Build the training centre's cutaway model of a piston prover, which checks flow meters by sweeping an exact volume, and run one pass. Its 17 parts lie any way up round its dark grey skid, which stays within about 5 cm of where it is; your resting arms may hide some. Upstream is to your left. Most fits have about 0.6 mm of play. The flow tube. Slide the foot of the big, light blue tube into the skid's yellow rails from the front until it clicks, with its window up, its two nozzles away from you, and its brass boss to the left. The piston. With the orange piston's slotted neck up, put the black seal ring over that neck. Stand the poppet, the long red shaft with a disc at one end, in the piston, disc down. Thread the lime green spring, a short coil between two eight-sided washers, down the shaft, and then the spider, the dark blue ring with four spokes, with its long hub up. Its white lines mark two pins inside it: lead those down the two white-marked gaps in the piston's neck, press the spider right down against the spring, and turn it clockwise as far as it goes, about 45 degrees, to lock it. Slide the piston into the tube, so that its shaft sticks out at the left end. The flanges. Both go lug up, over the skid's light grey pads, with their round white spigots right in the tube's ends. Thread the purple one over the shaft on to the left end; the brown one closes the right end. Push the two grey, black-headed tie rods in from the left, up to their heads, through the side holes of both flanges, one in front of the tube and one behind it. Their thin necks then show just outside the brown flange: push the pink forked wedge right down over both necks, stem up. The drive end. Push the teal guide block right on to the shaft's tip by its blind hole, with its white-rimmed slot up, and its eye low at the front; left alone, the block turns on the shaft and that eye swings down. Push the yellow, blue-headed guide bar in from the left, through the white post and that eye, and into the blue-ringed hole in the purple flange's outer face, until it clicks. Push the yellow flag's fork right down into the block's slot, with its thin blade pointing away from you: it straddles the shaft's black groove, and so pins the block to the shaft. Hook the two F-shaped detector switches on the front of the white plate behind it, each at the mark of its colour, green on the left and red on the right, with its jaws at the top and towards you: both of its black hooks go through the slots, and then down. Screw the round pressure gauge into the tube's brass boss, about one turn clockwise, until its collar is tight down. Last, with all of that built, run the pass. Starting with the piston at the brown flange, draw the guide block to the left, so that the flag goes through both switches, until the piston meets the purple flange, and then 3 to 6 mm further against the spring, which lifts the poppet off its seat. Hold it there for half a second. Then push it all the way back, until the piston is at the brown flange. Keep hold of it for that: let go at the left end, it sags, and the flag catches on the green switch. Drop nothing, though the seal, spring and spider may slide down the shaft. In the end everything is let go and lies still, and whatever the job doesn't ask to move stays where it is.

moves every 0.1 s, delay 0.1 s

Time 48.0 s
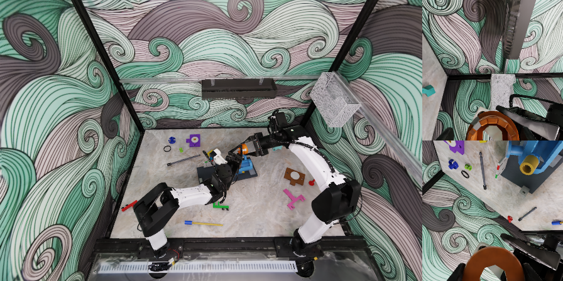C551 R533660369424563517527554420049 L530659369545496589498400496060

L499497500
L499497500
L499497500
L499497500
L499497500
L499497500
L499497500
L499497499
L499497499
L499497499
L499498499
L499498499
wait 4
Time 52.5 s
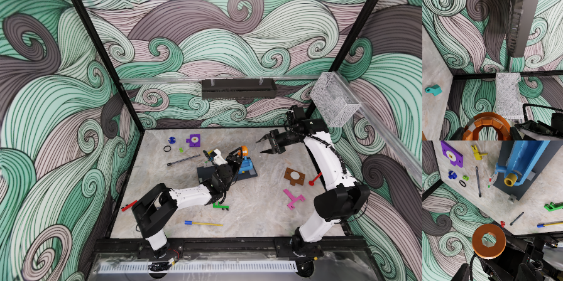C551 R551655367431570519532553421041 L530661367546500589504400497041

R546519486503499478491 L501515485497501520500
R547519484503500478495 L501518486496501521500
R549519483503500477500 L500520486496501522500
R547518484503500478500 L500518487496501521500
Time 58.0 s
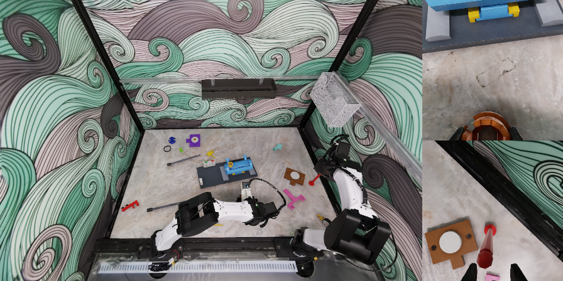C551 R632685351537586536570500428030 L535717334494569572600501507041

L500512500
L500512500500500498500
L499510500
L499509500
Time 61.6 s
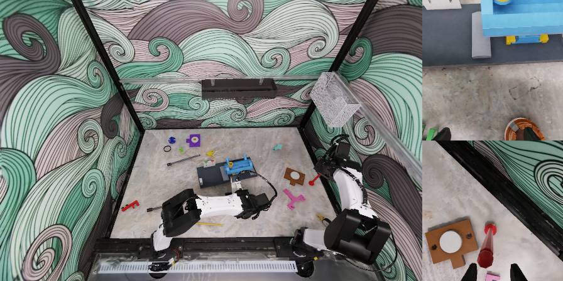C551 R632685351536586536570500428030 L522705337489572569599499517066

L479478517499500498500
L473474523499499497500
L481474520500499496500
L483475519500500495500
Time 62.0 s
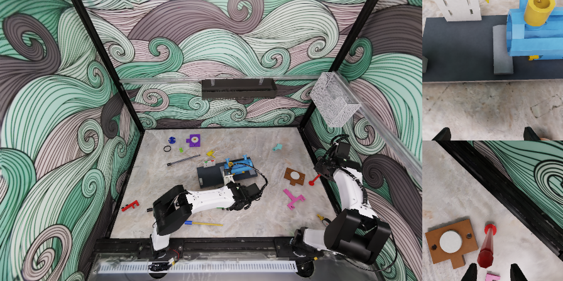C551 R632685351536586536570500428030 L513702343485574566598502521066

L482478520500501496500
L475478524499500496500
L482478520501500496500
L484478520501500495500
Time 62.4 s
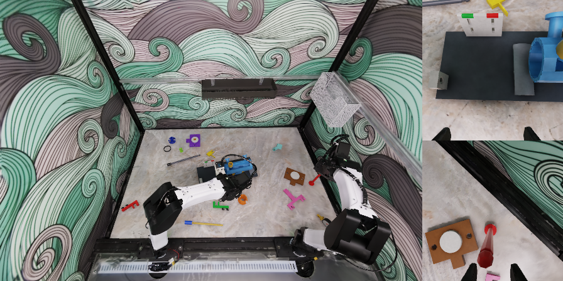C551 R632685351536586536570500428030 L503699350481576563597503525066

L483480521501501495500
L477480525500500495500
L482480522502500495500
L484480522502501495500
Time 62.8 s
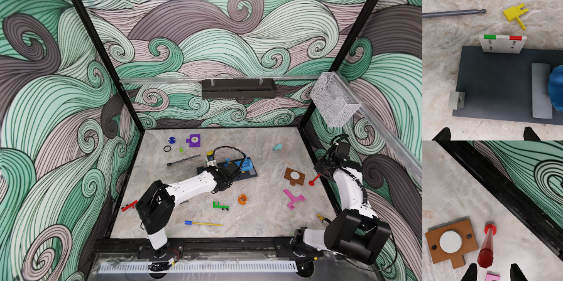C551 R632685351536586536570500428030 L494697356479577560596503529066

L483482523502501495500
L478482527502500495500
L482482523503500495500
L484482523503501495500
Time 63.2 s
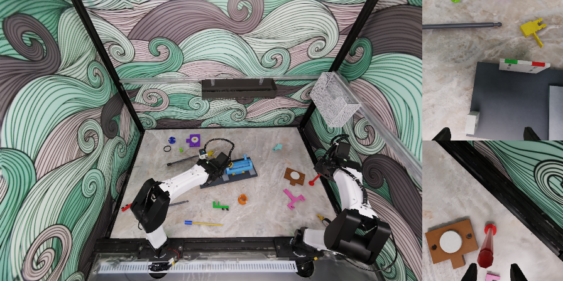C551 R632685351536586536570500428030 L485696364477579557594503534066

L484483524503501495500
L479483529503500494500
L484482526504500495500
L487482527505501495500
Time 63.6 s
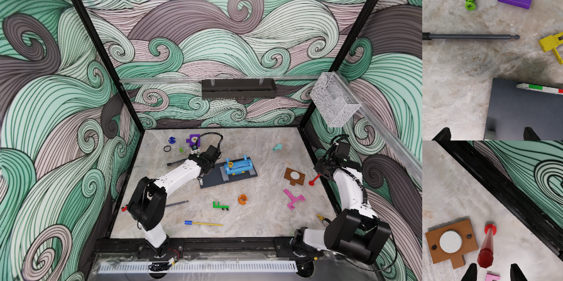C551 R632685351536586536570500428030 L476697369475581553592504538066

L487483530505502495500
L482484536505500494500
L486485532505500495500
L487489532504501496500
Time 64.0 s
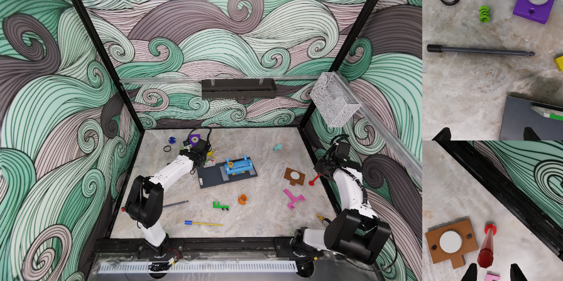C551 R632685351536586536570500428030 L466696376475582550591502542066

L487492533504501497500
L482493538504500496500
L485491533505500497500
L486491533505501497500
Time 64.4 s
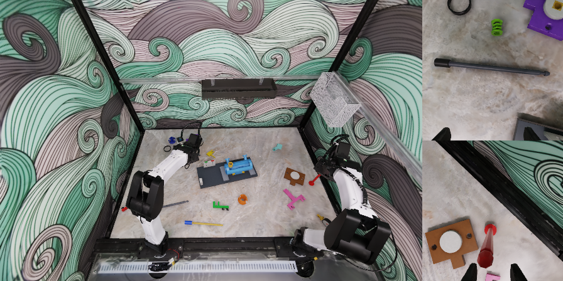C551 R632685351536586536570500428030 L458698383473584547589503545066

L486492535505501497500
L481494540505500497500
L483493533506500497500
L484495532505501498500
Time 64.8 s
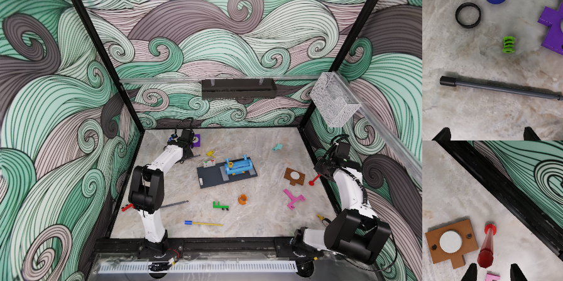C551 R632685351536586536570500428030 L450701390473586544587503549066

L484495534505501498500
L479497541506500498500
L483496534506500498500
L482497533505500498500
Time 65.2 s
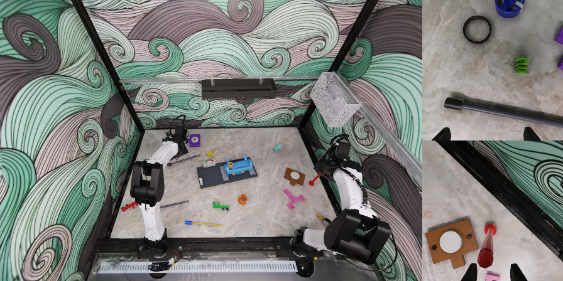C551 R632685351536586536570500428030 L442704396472587541585503552066

L483497535505500498500
L480498539505500498500
L482499530504500499500
L486499525504501499500
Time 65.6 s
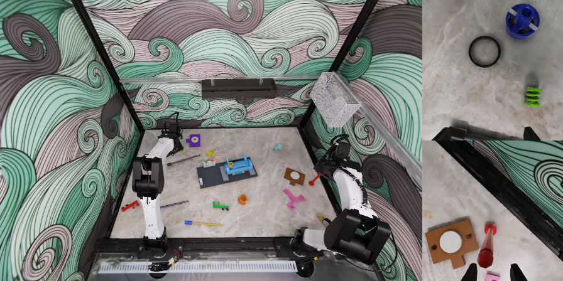C551 R632685351536586536570500428030 L434708404471587540583502555066

L491498522504501499500
L492497524505501499500
L491497522504501500500
L492496519504501500500
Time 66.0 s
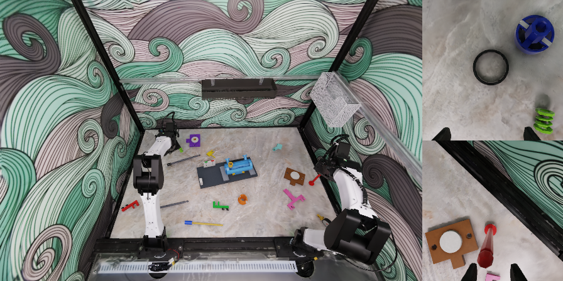C551 R632685351536586536570500428030 L430711408471588539582502557066

L495494518504502500500
L496493517505502500500
L497492517505502500500
L496493517505502500500
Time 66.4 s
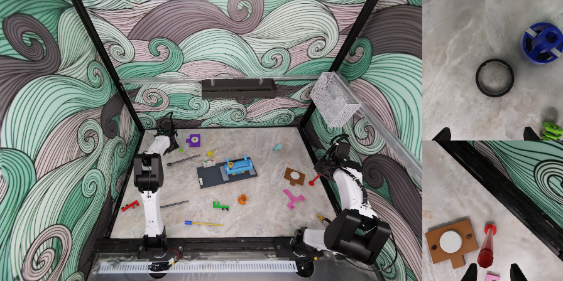C551 R632685351536586536570500428030 L427713410471588538582502557066

L496493518505501500500
L498492516505501500500
L500490514505502500500
L501489512505502500500
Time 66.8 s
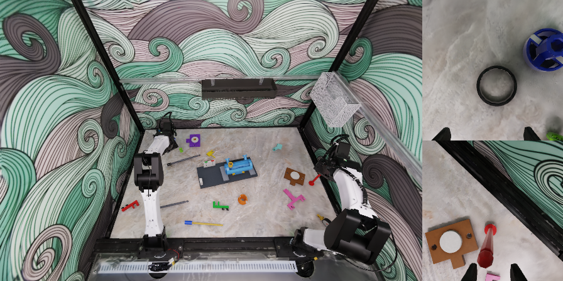C551 R632685351536586536570500428030 L425715412471588537581503558066

L501488512505502500500
L501488512505502500500
L501488512505502500500
L501490510504502500500
L501494507503501500500
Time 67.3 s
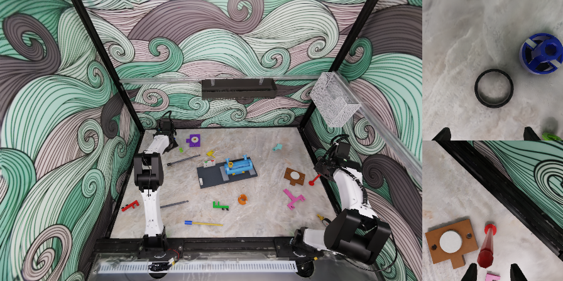C551 R632685351536586536570500428029 L425713413471587539582502557066

L500496505
L500497504
L500498503
L500499502
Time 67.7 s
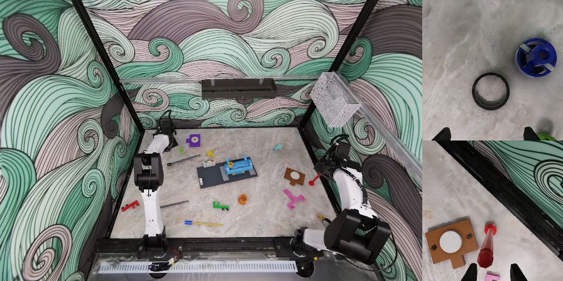C551 R632685351536586536570500428029 L426712414471587541582501557066

hold
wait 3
L497510505
L494518509
L493523510
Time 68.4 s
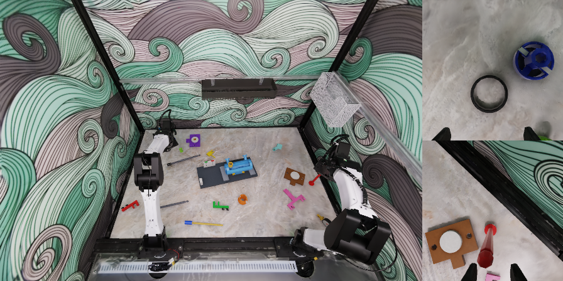C551 R632685351536586536570500428029 L425712416471586542582500557066

L494523509
L496517508
L497510509
L498507508
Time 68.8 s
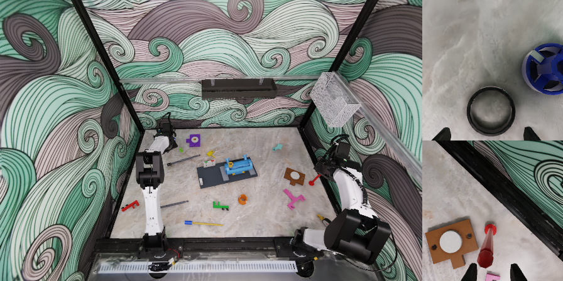C551 R632685351536586536570500428029 L423720418471587540582501557066

L497506507
L497507506
L497509506
L498509505
